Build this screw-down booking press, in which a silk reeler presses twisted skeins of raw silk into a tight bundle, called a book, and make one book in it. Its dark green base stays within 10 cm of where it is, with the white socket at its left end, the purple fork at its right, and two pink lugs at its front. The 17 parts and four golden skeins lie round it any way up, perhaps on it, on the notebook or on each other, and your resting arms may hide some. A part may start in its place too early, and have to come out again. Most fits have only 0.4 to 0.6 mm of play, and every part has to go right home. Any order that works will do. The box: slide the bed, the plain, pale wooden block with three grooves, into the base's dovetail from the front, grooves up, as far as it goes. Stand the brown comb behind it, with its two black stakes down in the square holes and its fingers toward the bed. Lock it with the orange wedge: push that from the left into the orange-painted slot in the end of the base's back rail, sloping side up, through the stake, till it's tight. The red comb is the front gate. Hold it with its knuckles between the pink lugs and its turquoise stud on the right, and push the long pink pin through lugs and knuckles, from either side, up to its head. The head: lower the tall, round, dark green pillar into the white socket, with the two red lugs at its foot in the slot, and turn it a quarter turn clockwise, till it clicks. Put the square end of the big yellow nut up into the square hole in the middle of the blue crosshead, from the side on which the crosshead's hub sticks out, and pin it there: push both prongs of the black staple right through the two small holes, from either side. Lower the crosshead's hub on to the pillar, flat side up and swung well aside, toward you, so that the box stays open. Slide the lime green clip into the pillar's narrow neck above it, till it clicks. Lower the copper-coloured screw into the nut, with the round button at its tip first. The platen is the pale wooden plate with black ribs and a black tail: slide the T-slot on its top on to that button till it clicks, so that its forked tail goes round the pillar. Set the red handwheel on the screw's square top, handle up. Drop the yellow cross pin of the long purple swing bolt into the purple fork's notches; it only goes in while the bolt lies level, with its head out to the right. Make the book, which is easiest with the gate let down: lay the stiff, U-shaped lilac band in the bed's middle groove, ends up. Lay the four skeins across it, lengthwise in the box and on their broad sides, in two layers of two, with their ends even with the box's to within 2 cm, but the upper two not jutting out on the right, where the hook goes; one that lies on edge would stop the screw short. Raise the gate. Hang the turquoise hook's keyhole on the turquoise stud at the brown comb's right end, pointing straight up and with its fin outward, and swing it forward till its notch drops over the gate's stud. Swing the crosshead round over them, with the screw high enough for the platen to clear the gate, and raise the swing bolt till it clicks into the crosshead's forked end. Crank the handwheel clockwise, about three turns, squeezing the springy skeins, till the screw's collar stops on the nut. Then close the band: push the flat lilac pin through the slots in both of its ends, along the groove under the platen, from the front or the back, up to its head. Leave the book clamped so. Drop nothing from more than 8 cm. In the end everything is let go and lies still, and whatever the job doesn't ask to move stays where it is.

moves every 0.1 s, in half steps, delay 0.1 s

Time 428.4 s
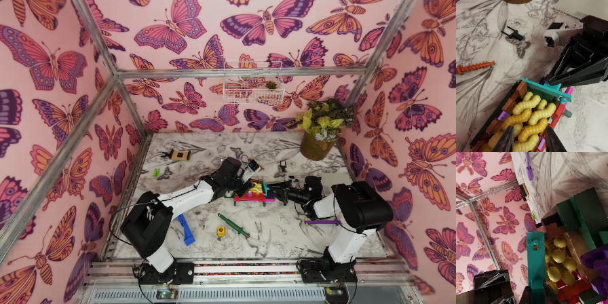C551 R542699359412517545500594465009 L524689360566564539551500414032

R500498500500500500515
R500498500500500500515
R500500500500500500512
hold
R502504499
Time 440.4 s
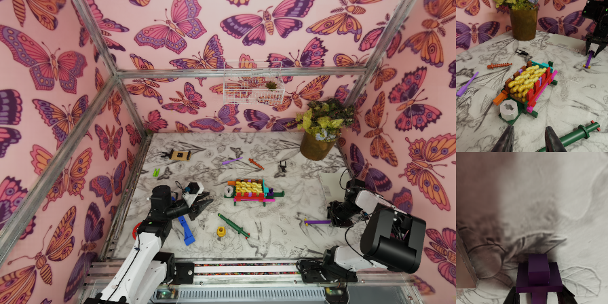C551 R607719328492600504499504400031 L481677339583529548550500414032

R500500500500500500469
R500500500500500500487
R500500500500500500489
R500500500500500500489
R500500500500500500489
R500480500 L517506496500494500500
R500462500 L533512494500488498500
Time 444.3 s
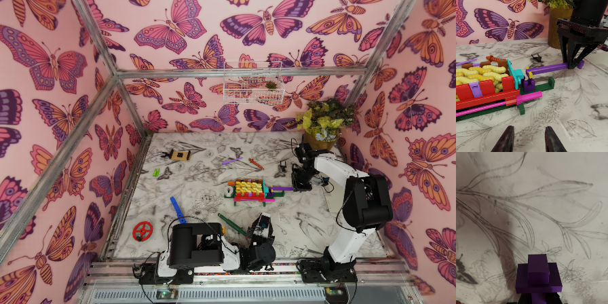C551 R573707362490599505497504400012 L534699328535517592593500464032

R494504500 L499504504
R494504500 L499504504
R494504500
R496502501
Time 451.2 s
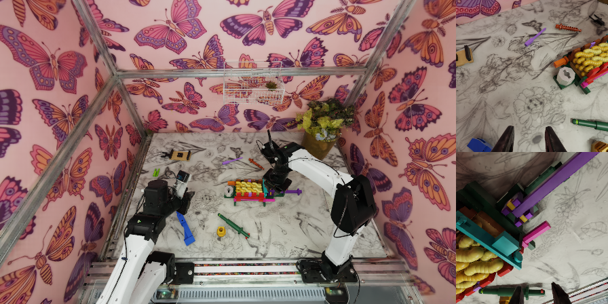C551 R542693349489599494579505438024 L458675345536560571588503453032

R463492491505464497500 L465474485489532503500
R465492493505464497500 L457470489491530504500
R459492490505460497500 L455466491491530504500
R457492489505458497500 L458468487489532503500
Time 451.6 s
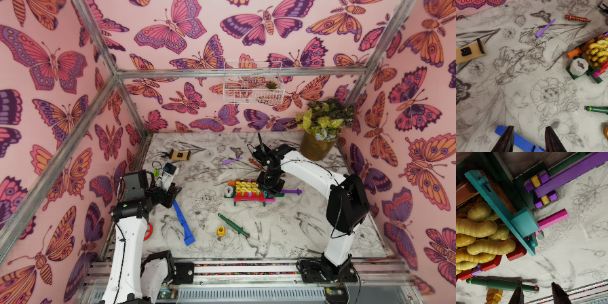C551 R535693347490599493588505454024 L446672348537567564586502448032

R467492493505464497500 L471470482493528502500
R461494490505460497500 L477472484496524501500
R459494490505456497500 L485478480494524499500
R448494487507450498500 L496482483495520497500
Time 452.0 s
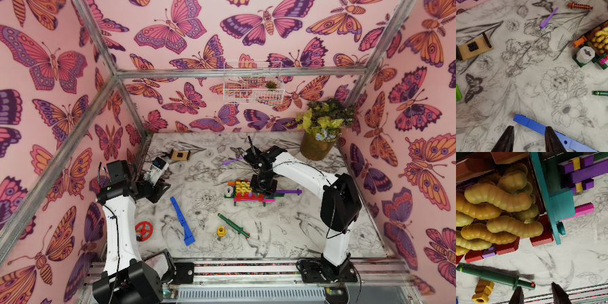C551 R529694344492599491596505472024 L437669349539572558582503442032

R444494484506446500500 L506484483499514496500
R444496484506444500500 L521488481501512494500
R446496486504444499500 L523486483502510492500
R446498486505444497500 L520486487504508493500
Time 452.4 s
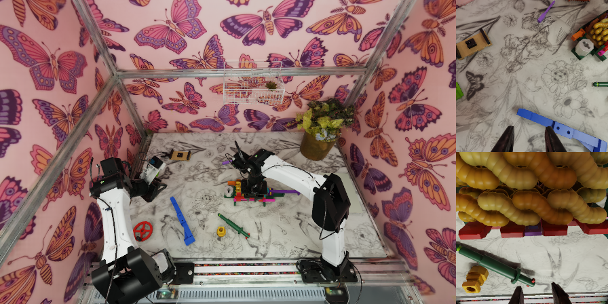C551 R520695341494599491600506498024 L434669349540574554579502439032

R446500484505444497500 L519484488504506493500
R447504482505444497500 L517486492503504495500
R447504482505444497500 L512488495
R446508484505444497500 L505492497
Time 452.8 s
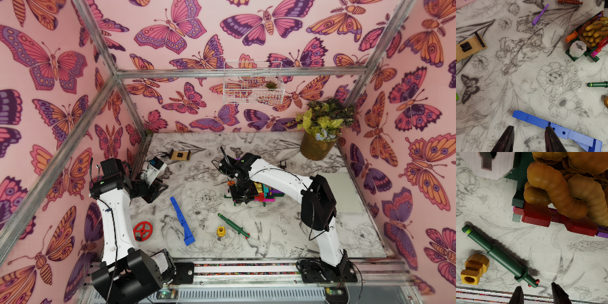C551 R511697338497599490596506526024 L436668348543573554578501437032

R446512484506444500500 L502496499
R446518484504444499500
R448520487504446499500
R460514494506458500500
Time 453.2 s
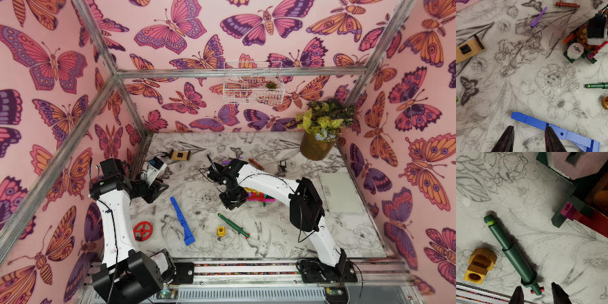C551 R502700335499600490585506552024 L437667347544572554577500437032

R469512494504464499500
R474508495506470500500
R470506496506472501500
R472508495504476501500
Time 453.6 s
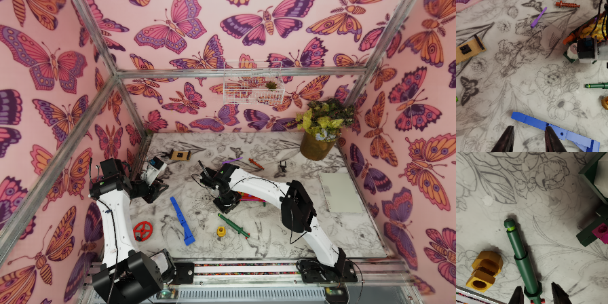C551 R498704333502600491575505566024 L437667347544572554577501437032

R476504498504480501500
R480502499504484501500
R482500499504484501500
R480500497504484501500
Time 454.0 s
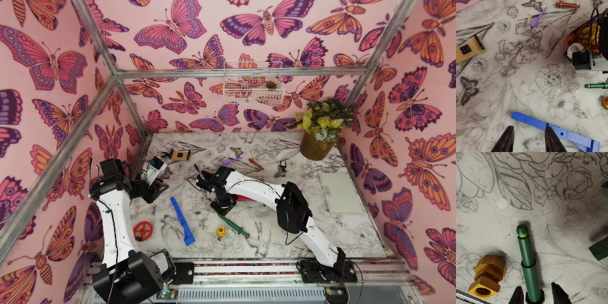C551 R495706332502600491568505573024 L437667347544572554577501437032

R480502497504484501500
R485502496504486499500
R488498497504492499500
R492496500504494501500
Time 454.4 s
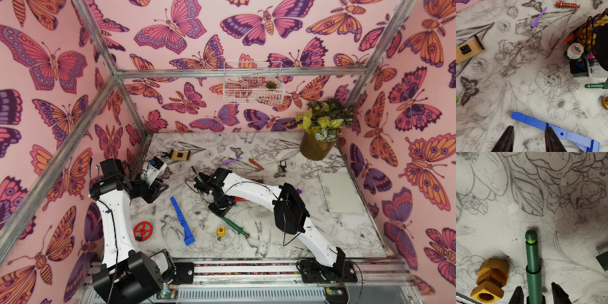C551 R493707332503600492563505577024 L437667347544572554577501437032

R494492500
R495492503
R495492503
R495492503
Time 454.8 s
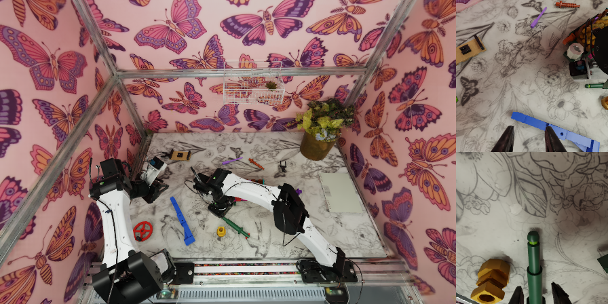C551 R493707332503600492562505578024 L437667347544572554577501436032

R496492501
R496494501
R498496500
hold
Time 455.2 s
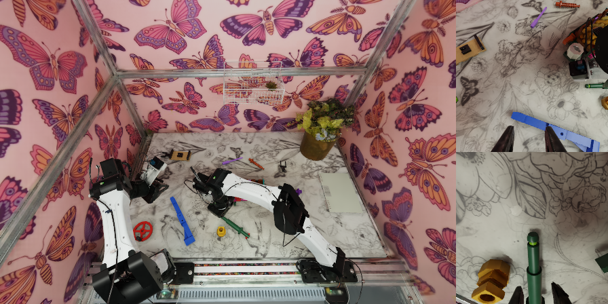C551 R492707332502600493562504579024 L437667347544572554577501437032

hold
hold
hold
R501512496499502498509
R501526494499502498509
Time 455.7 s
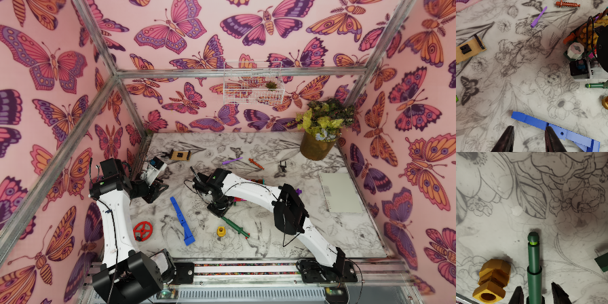C551 R492707332502600493562504579025 L437667347544572554577501437032

R501538494499502498505
R503550495
R503540497
R500538498
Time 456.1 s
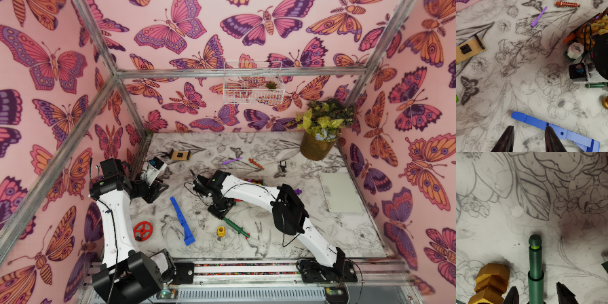C551 R493710331503600493561504579032 L437667347544572554577501437032

R498536500
R502538499
R500530498
R500528500
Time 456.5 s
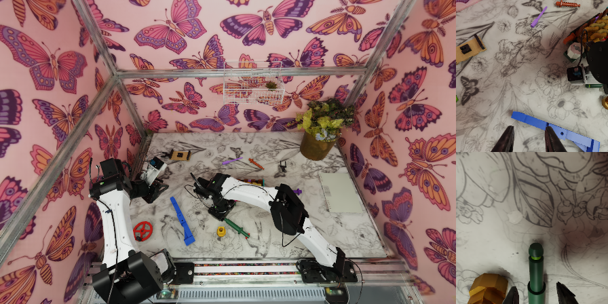C551 R493713331503600493561504579032 L437667347544572554577501437032

R500530498
R505534497
R505536497
R505530497
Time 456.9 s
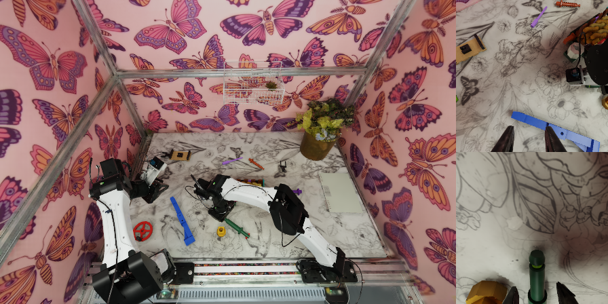C551 R492715331503600493561504579032 L437667347544572554577501437032

R502524499
R503522497
R505520497
R505520495
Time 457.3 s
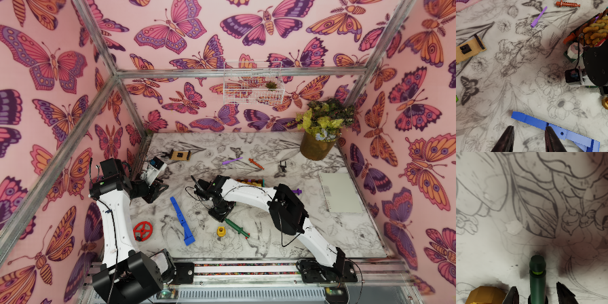C551 R492716331502600494561504579032 L437667347544572554577501437032

R507520496
R505516497
R502510499
hold
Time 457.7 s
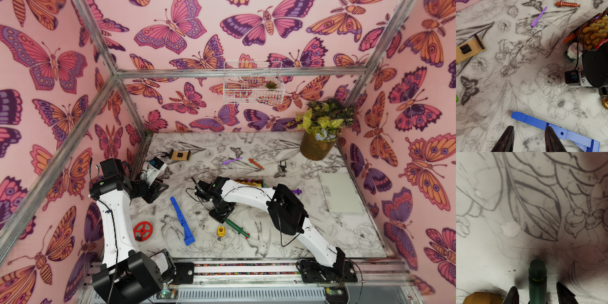C551 R493719331503600493561504579032 L437667347544572554577501437032

hold
hold
hold
R500498500500500502468
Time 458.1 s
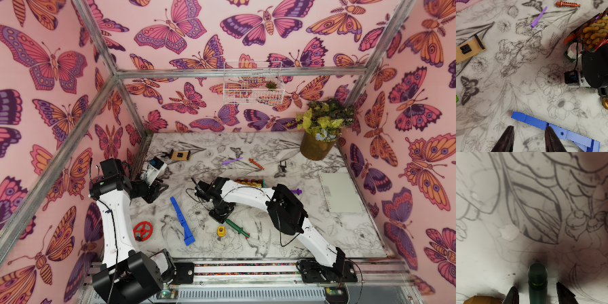C551 R493719331503600493562504578032 L437667347544572554577501437032

R500498500500500502468
R500498500500500502486
R500498500500500500487
R500498500500500500487
R500498500
R500476500 L513514499506504493500
R502456500 L525528498510510486500
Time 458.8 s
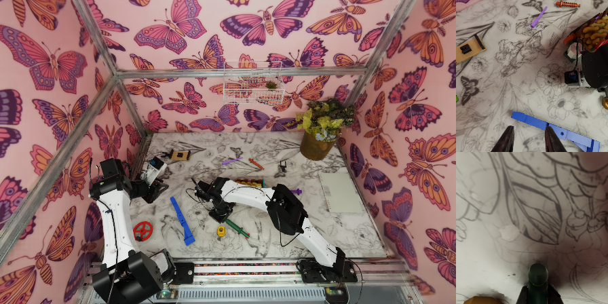C551 R493719331503600493562504578013 L437667347544572554577501437032

R502426500501498502490 L544546497516516477500
R499398504502498507490 L556550500524520471500
R497400505502498507490 L548534504527520476500
R499388510506496518490 L549524509531520477500
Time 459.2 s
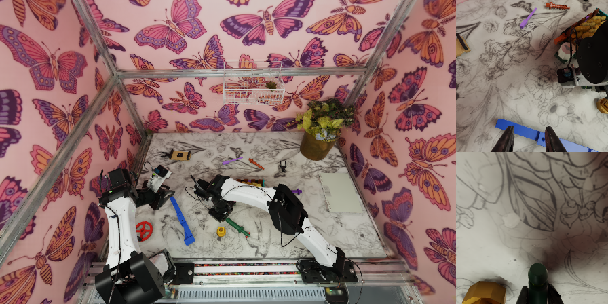C551 R493715331504600492562503578013 L442677345553566553574495433032

R504378516510492527490 L550522513535522476500
R508380518513490530490 L552526507531522475500
R504378524515488537490 L552528505532520473500
R498384531516486541490 L551524509534520472500
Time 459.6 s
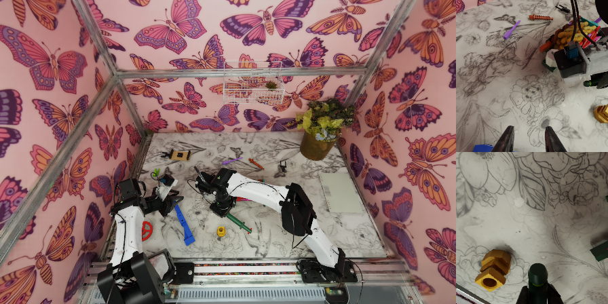C551 R494701331496600496560505580013 L450685344564554555568495426032

R495406528513486538490 L546518508529518474500
R493400529514484541490 L539512510529516476500
R489394528515482545490 L534508513528516478500
R490400524514484541490 L531510508524514479500
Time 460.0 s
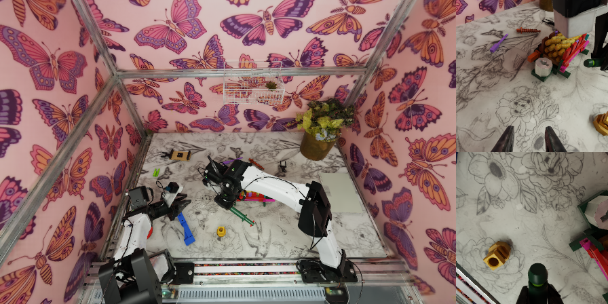C551 R496690335481598501555510583013 L457691344573541555561496421032

R489390526517484546490 L530508506521514481500
R487384528519482548490 L527504507521512483500
R490398522516484543490 L523502506519512484500
R489388526519482546490 L522504504519510484500
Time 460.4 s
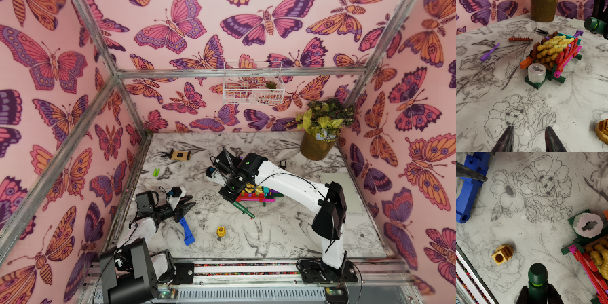C551 R497679338465594505548514586013 L461695344579532553557496418032

R489384528520482551490 L522502504518510486500
R488400522518484544490 L518500501516510487500
R487402526521482549490 L518498503517510490500
R485404525523480554490 L515498504518510488500
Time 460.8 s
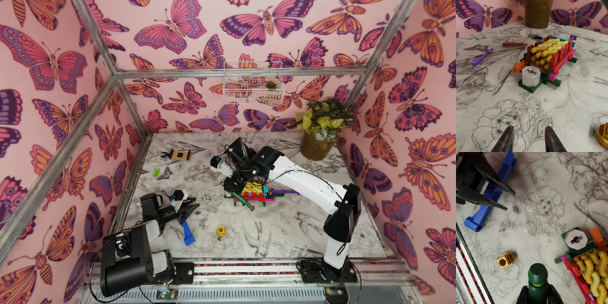C551 R498669342450586507542517589013 L464698344582525552554496416032

R489412528526478560490 L515498500515508491500
R487410536531478566490 L508492500512506495500
R482416537534476569490 L503480503515504498500
R478420538535474571490 L502486499509504498500
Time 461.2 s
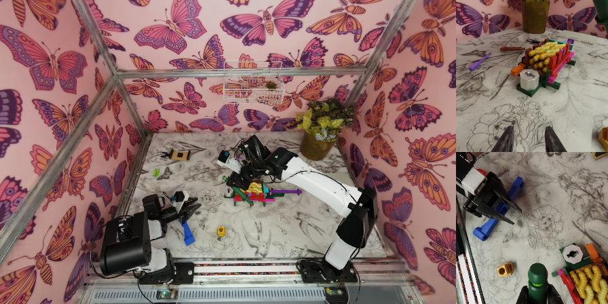C551 R500666346434574508534520592013 L466700344584520551552498415032

R476428537537474572490 L503492497505504497500
R478430538539474572490 L504496493503504497500
R480430536541474573490 L503498495
R481426534545474575490 L503502497
